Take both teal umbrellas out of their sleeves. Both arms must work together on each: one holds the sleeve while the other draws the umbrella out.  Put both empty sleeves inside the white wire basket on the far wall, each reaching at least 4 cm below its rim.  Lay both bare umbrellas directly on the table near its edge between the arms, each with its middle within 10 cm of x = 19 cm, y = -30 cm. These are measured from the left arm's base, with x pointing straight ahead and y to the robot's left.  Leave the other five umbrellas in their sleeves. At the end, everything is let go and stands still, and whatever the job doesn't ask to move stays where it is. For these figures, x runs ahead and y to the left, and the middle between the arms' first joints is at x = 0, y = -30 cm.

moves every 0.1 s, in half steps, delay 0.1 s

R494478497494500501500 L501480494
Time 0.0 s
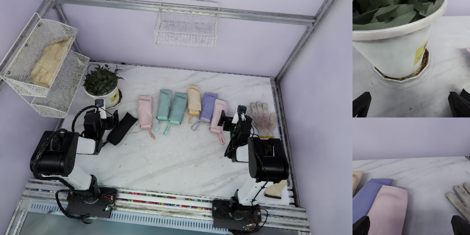C561 R571722385507526596599505491094 L416728385500543590600506497095

R487456495490502501500 L505460489498500502500
R468424497482504502500 L514424476499502506500
R446402506478504502500 L521398468497502508500
R433432513470506503500 L532414460493500511500
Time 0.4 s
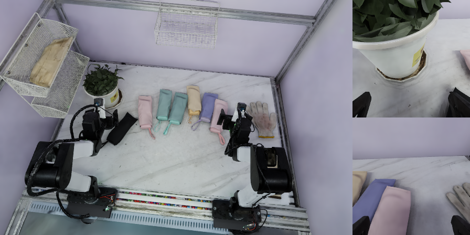C561 R568714385506530595600505492094 L418721383501542591600507496095

R435480509460510502500 L535446454487498513500
R438528504452512501495 L541494447479496514492
R440540504454512501495 L537514446477494514492
R441534508458514500495 L537506450485492512492
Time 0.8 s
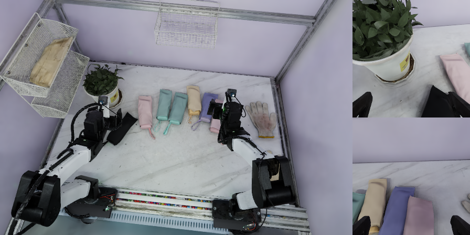C561 R554705390505542591599506492091 L426710376503543590599512491090

R439524512464514500500 L535494454491490511500
R437514515468514499500 L536488458497488508494
R437510515470512499500 L534484460497488508495
R437510515468512499495 L534482460499486508494
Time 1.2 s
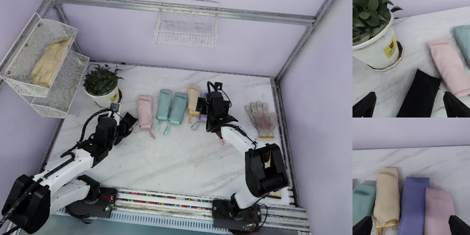C561 R541708394507557582599505489088 L436713368502550587598518487081

R437512513468512499495 L532480460501486508500
R437516513470512499495 L534480460501486508494
R439524508470512497500 L532482460501484508495
R441532508470512497500 L532486462501484508493
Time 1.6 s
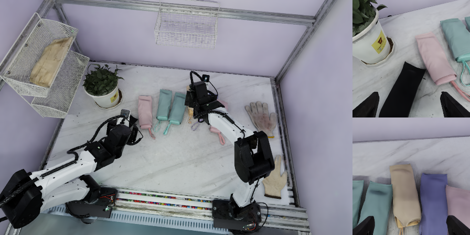C561 R529709399508567574599504486082 L446712360501552586596522485074

R443534510470510497500 L532488460501484508495
R447540512472510497500 L530488461501484508494
R449546511474510497500 L530486461501486508500
R455550509477508496500 L526486463501486508494
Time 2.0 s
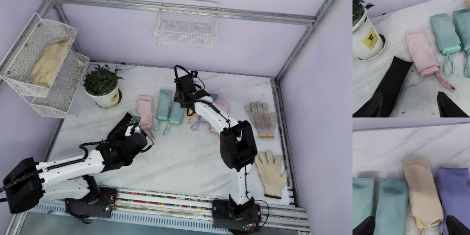C561 R519713403509575566599503483082 L454712354499553585595526484067

R462548504479506496500 L521486468501486508495
R470542501483506496500 L513488474503486508500
R484524498490504497500 L499488486505488506500
R484516498492504499500 L495488488505488506500
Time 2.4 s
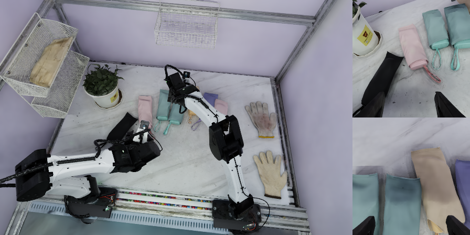C561 R512721407511581558598500481082 L462712348497555583595528485061

R484514498492502499500 L497486490505490506500
R480514504494502499500 L507484489505492506500
R480518500492500499500 L505482491507494505500
R481520496492500499500 L501484494507494505500
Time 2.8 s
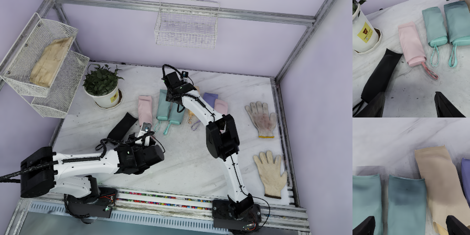C561 R509723408512582556598500479082 L464712345494556583595529487060

R484518498492500499500 L501484494507494505500
R484516498492500499500 L504484496507494505500
R484514498494500499500 L504482496507496505500
R487510495 L498482498507496505500
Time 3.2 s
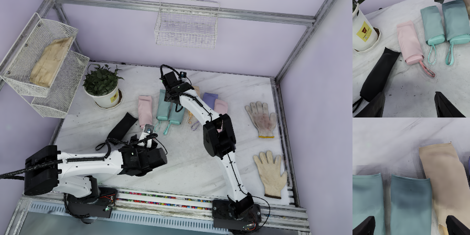C561 R507726409512583554598500479082 L466712343494556583595530487060

R491508491 L494482503507496505500
R493504493 L492484505507496505500
R493502493 L492484505507496505500
R493502495 L492484505507496505500
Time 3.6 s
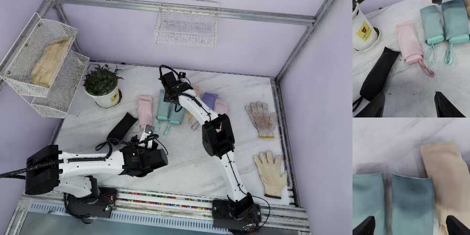C561 R507727409512584553598499479082 L466712343493556582594530487060

R493502495 L492484505507496505500
R493502495 L494486505506496503500
R495504494 L496490502
R498504496 L498494500
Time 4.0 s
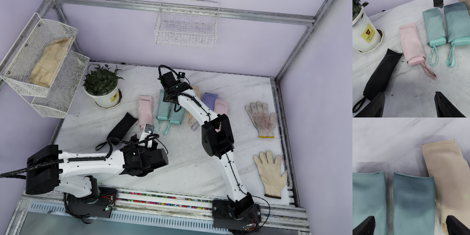C561 R506726408512584553598499479082 L465710343491554584594532489060

hold
hold
hold
hold
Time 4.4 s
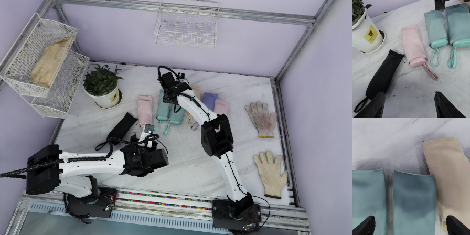C561 R506727408513584552598498479082 L465710343490553584594533490060

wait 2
R505510506498504500493
R509520507496508502493
R514540515494508503494
R520558518492508501500
R519566526494506501500
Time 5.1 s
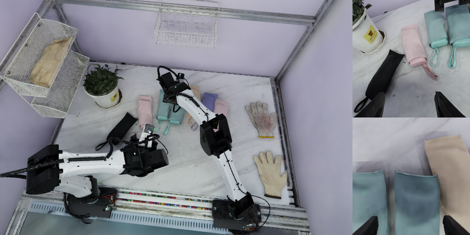C561 R505730409513585551597499478074 L465710343490553584594533490060

R522564534496506500500
R520552534
R514536535
R507516525
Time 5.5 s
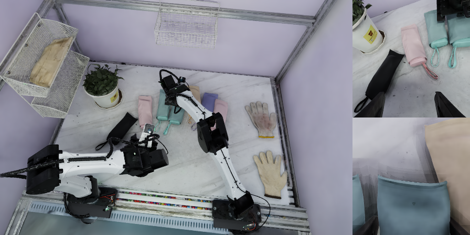C561 R508740412515587547597497475073 L465710343490553584594533490060

R502502520504500504500
R501498514
R501498512
R501502510502498502492
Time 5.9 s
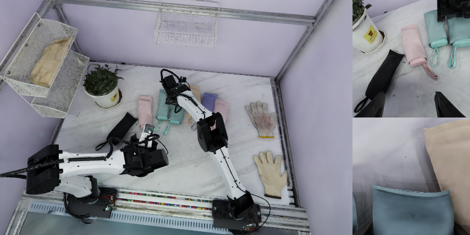C561 R508742414515587547597498474073 L465710343490553584594533490060

R503502510502498502492
R503502508502498500484
R505502506502498500484
R502502504502500500484
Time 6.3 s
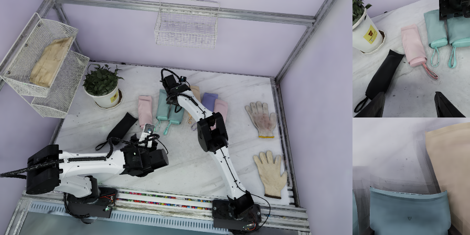C561 R508742415514587548597498475059 L465710343490553584594533490060

R502502502502500500484
R504504500500500500484
R504502500500500500484
R504502500500500500492
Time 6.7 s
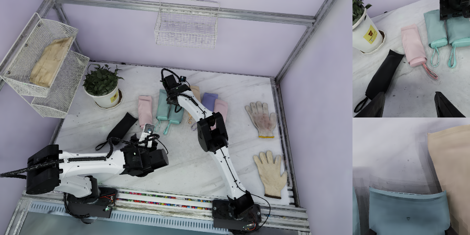C561 R508742415513586549597499475055 L465710343490553584594533490060

R504502500500502500492
R504500500500502500492
hold
R501480492 L512506497498502502500
R500460484 L521512494
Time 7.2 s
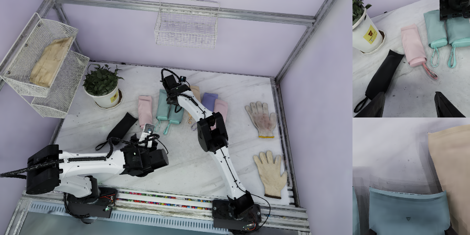C561 R508742415513586549597499476054 L465710343491553584594532490060

R497434472 L535518490497502506500
R496410460 L539520488495500507500
R497388452 L539520488495500507500
R508380439508500499490 L541522486493498509500
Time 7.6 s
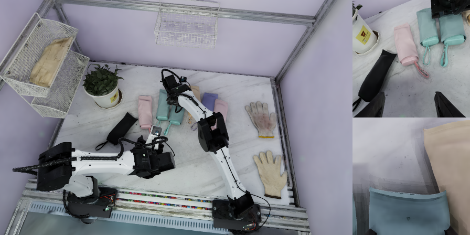C561 R509741413514587547597497475054 L473712342491554584593534487060

R517380428516496500490 L544528481493498513500
R530400422522494500490 L552532480492498515500
R532414442532494501490 L550534479492500515500
R532430458536494502490 L546532479492498515500
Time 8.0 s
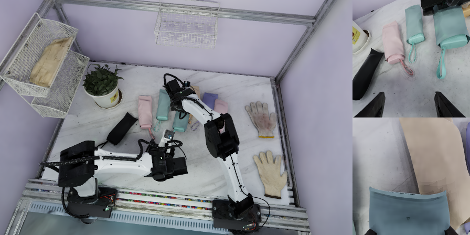C561 R514734399516588545597494477054 L484716340490556582592537485060

R530440465538492502490 L542532480492498517500
R513438487532494503490 L523524486493498515500
R497432510529496505490 L517522486493498515500
R485428528527498505490 L513520487495498515500
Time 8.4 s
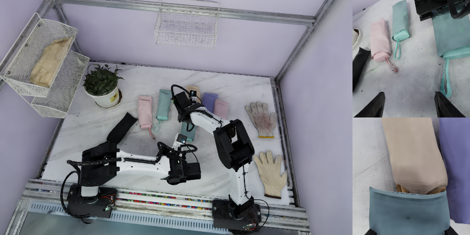C561 R521735389516584552598494480054 L493720337488559580590541484060

R486434522521498504490 L521520488495500515500
R491440511516500502490 L507518489495500515500
R493442507514500503490 L499516492495498515500
R493448507512500503490 L499514494495498515500
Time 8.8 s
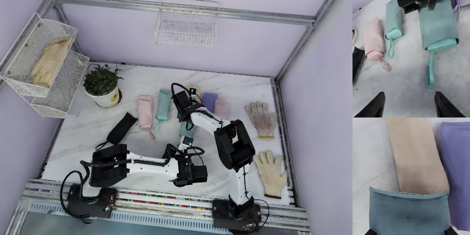C561 R520732392514581557598497480054 L499722335487560579589543482060

R494464505508500501490 L503514494497498512500
R496486502 L499516492497500512500
L497514492497500512500
L497512492497500512500
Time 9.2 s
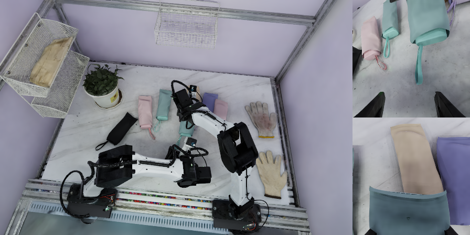C561 R520726392513578561598499480054 L501724335486560579588544482060

L499512494497500512500
L495512494497498512500
L490510497497498512500
R500504500 L484508498497498512500
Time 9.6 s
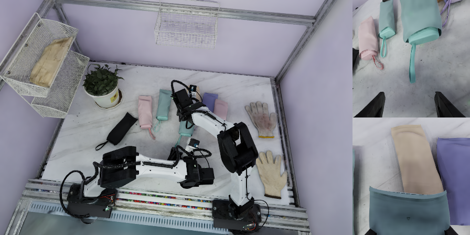C561 R519725393513578561598499480054 L504725334486561578587545481060

R500508498 L482506498499498510500
R502508498 L482506498499498510500
R502508498 L484506500499500510500
R500508498 L486506499499500508500
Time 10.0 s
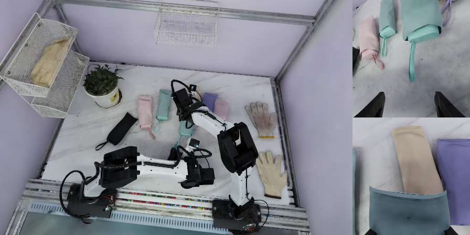C561 R519725393513578561598499480054 L504725334485561578587546482060

R500508500 L490504499499500506500
R500506500 L492506499
R500506500 L494504501
R500506500 L496504500
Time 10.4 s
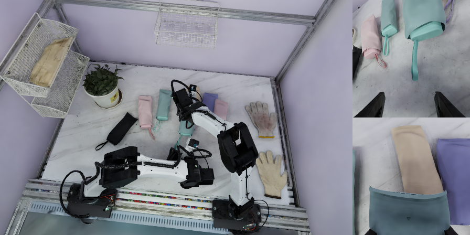C561 R519725393513578561598499480054 L502725334483561578586548482060

R500506500
R500504500
hold
hold
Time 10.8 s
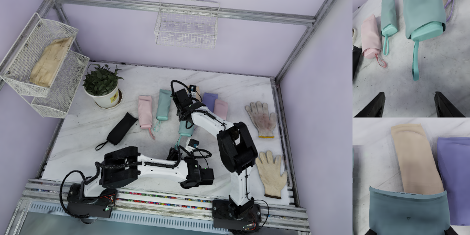C561 R519726392514578561598498480054 L502725334482561577585548481060

hold
hold
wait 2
L503506508500498500494
L506512515500496500494
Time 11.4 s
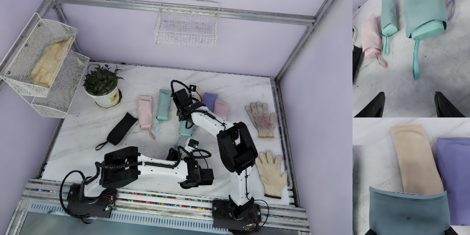C561 R519726393514578561598498480054 L502726334482561577585549481059

L511526527500492500487
L516534539502490498487
L520522534501492494489
L515516533501494494493
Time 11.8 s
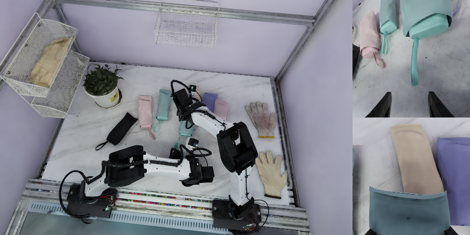C561 R519726393514578561598498480054 L501731337477560576584552484043

L515510529501498492495
L515512529501498492500
L513510525501500494500
L508512521
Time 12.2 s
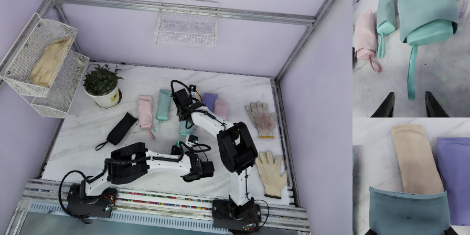C561 R519726393514578561598498480054 L502733341477561576586550486037

L504514518
L502514518
L502514520
L502512520
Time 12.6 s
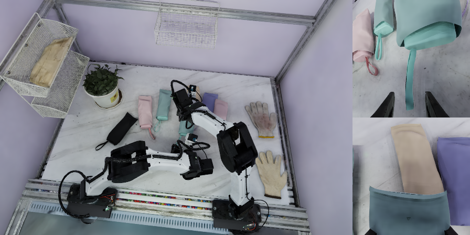C561 R519726393514578561598498480054 L502735343477561576586549486037

L502512518
L503508514
L505504510
L505502508502500498494
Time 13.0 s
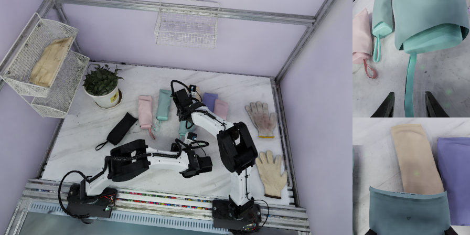C561 R519726393514578561598498480054 L502736345478561576586549486037

L505502506502500500494
L503502506502500500487
L503502506502500500487
L503500506502500500487
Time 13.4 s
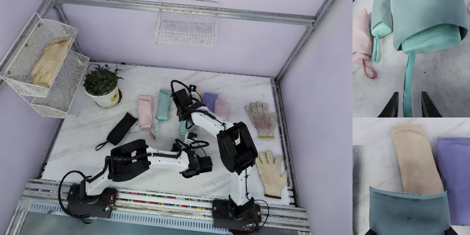C561 R519726393514578561598498480054 L502736345478561576586549486023

L502500504502500498489
L502498504502500500491
L502498502502500498493
L502498502502500498494
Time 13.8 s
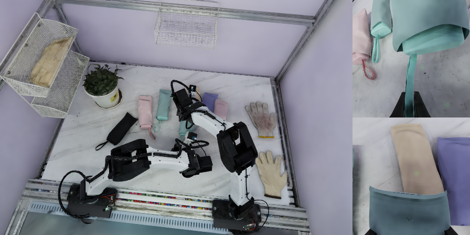C561 R519726392514578561598498480054 L502737345477561576586549486009

L504498502502500498495
L504498502502500498495
L504498502502500498504
L504498502
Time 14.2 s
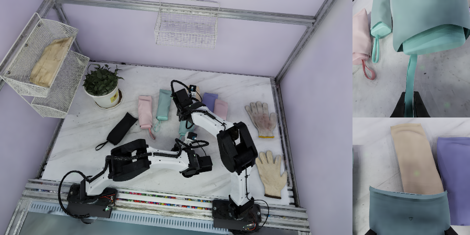C561 R519726392514578561598498480054 L502737345477561576586549486009

L504498502
L502498502
hold
R498500498486500503490 L499498494
R498502498471500507490 L499498488
R498504496459500510490 L495502474
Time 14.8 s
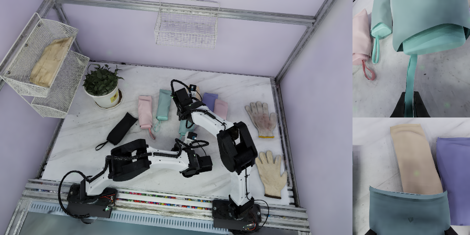C561 R519726393514580559598497480054 L502736346478560576586549487009

R497508488451500513490 L494508458
R498508482447500516490 L491514433
R500508480445502516490 L489518411492504503500
R501504486448504518490 L485520393490504503500
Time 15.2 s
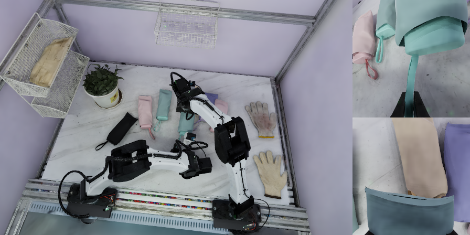C561 R519726394511591540598495483054 L501736344477558579587548490008

R500504484446504518490 L480522389490502505500
R499502488463504514490 L476522388488500505500
R499502494479504510490 L472526386487500507500
R505496508497506508490 L470530385483498510500
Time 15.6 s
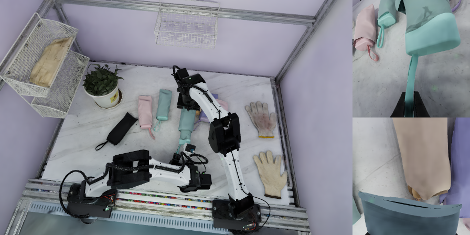C561 R518727393507598517599495484053 L501736332480556580588546490008

R508490533511508507490 L466532385479494512500
R508492539515508505490 L468530405475486513500
R504494540514506503490 L470522425469478513500
R503480532512504503490 L474514446467472511500
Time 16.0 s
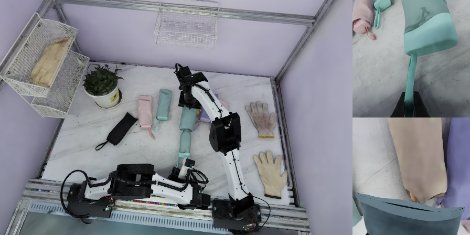C561 R520726397505598520598498482053 L500740317480560577588546487008

R508476517510502499490 L476496464471470511500
R511462507510500495490 L476486480481478510500
R515444505513498493490 L471482491489484511500
R517440504513500493490 L466482498495490515500
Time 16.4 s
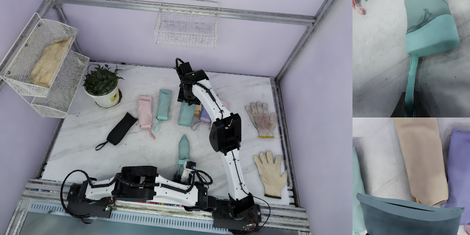C561 R518721401503596528598502481053 L502743311474571566589544489008

R520422502521498492490 L470482497499492514515
R520406498527496493490 L474482499499492512515
R518400496533494492490 L476484499499494510510
R514404499539494492490 L476488499499494510500
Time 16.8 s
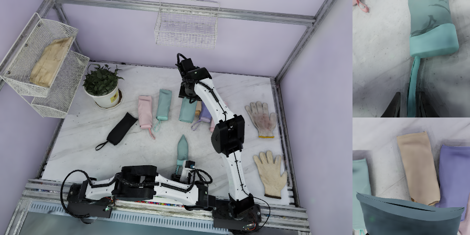C561 R520711402504593537598503482053 L500742311471570565589545491022

R510418503539494492490 L483470492499496508500
R509430505539494490490 L492452483499498506500
R509432511541494492490 L497422494496498500500
R509430511541494492490 L497402508493498495500
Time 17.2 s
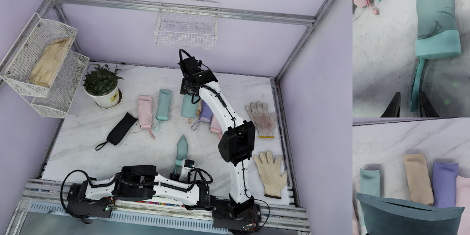C561 R521698402504584554599504485053 L499738311467569565587548493022

R509424511543494491490 L485410534489500489508
R509418511546494493490 L482424556486500483508
R509418509546494493490 L477446573486500481509
R509418509546496493490 L482468574486504481505
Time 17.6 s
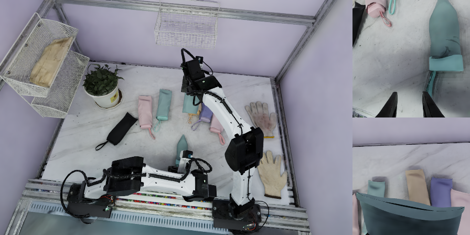C561 R521689402503573569599505490053 L496726317469572562590544495031

R507418511546496493490 L493480569486508479508
R507420509546496493490 L501480566486510477505
R507420509546496493490 L505478568487510473507
R509418507546496493490 L505478572487510473505
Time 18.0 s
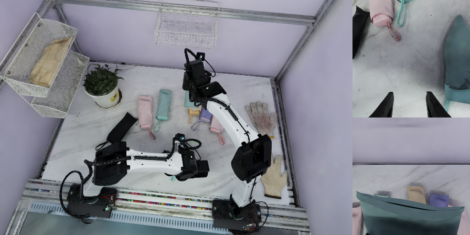C561 R522678403502558582600505494053 L491722330471578556592538495040

R507414507546496493490 L508480574489510475507
R507414505546496495490 L510482575489510475500
R506414503546496495490 L512488575491512475506
R508414501546496495490 L512488575494512477500
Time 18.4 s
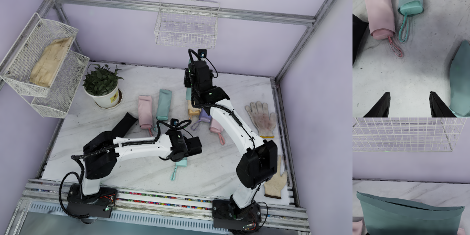C561 R522668404501541591600504498053 L488721343477583551595530495048

R508414501548496495490 L514490577494512477506
R508412499548496495490 L518490579496512476500
R510412499548496495490 L519490583498512476505
R512410499548496497490 L523488584500512476500
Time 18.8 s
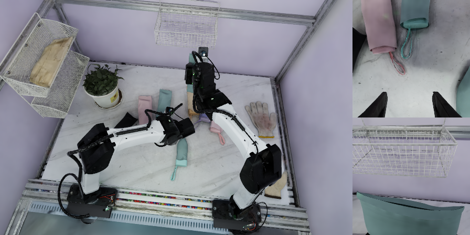C561 R522658405498522597600502502053 L484722355480587546597525494055

R512408497548496497490 L527490588500514476505
R510410495546496497490 L530490591501514476500
R511432493536496498490 L530498593500512478506
R513454493524498498490 L528504592500512478500
